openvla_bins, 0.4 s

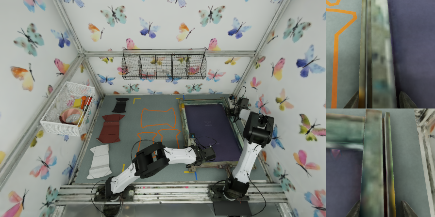R 516 18 1071, 7 -6 100, 99 -9 -7, 49. L 169 256 876, -1 -5 100, 100 1 1, 49. Camera 870, 0 -63 -78

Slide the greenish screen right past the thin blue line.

156 125 130 128 128 124 131 156 125 131 130 126 126 132
